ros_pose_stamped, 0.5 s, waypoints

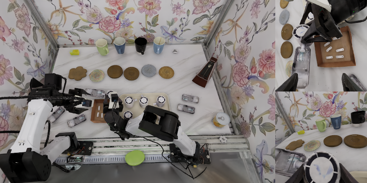R 265 130 113, 96 28 -6, 26 -94 -22, 53. L 199 236 163, 33 -54 -78, -89 8 -44, 69. Camera -137 -41 878, 50 3 -87, 7 -100 0
right_pose: {position: {x: 0.2654, y: 0.1302, z: 0.1130}, orientation: {x: -0.726, y: -0.020, z: -0.665, w: 0.172}}
right_gripper: {position: 0.0530}
left_pose: {position: {x: 0.1995, y: 0.2365, z: 0.1629}, orientation: {x: 0.591, y: -0.733, z: 0.333, w: 0.041}}
left_gripper: {position: 0.0691}

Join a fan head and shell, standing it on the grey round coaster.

right_pose: {position: {x: 0.3914, y: 0.0826, z: 0.1208}, orientation: {x: -0.764, y: -0.246, z: -0.568, w: 0.183}}
right_gripper: {position: 0.0123}
left_pose: {position: {x: 0.1846, y: 0.2614, z: 0.1164}, orientation: {x: 0.683, y: -0.649, z: 0.319, w: 0.107}}
left_gripper: {position: 0.0700}
